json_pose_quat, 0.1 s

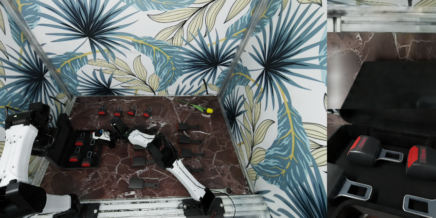R 326 260 55, -21 91 -37, 97 24 3, 0. L 239 428 227, 1 39 -92, 100 0 2, 80. Camera -74 -72 894, 61 -6 -79, -4 -100 4
{"right": {"position": [0.326, 0.260, 0.055], "rotation": [0.435, -0.505, -0.655, -0.356], "gripper": 0.000}, "left": {"position": [0.239, 0.428, 0.227], "rotation": [0.135, -0.691, -0.695, -0.146], "gripper": 0.080}}

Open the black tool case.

{"right": {"position": [0.325, 0.256, 0.040], "rotation": [0.426, -0.524, -0.655, -0.339]}, "left": {"position": [0.252, 0.496, 0.230], "rotation": [0.233, -0.665, -0.660, -0.262], "gripper": 0.077}}
